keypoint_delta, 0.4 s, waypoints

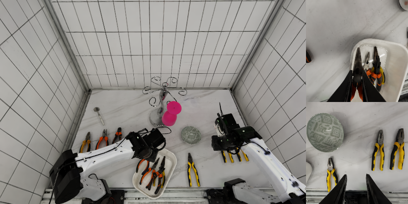R 322 748 344, 0 96 29, 100 0 0, 39. L -26 775 311, 12 96 27, 92 -1 -39, 19. Camera 884, -1 76 65, 100 1 0

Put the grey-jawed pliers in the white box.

R500500500495500500504500500 L510494479484499513519498499
